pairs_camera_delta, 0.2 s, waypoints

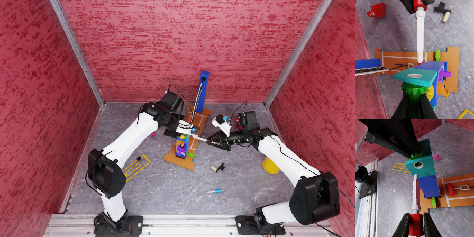R 147 102 790, -88 18 44, 32 -46 83, 17. L 23 59 805, 46 36 81, -32 92 -22, 13. Camera 893, 1 -64 -77

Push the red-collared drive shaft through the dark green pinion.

R: position x=-8 y=-9 z=+2 rotation rx=+1.2 ry=+0.3 rz=+0.4 grip=-17 | L: position x=-1 y=-2 z=+0 rotation rx=+0.1 ry=+0.1 rz=-0.1 grip=-13
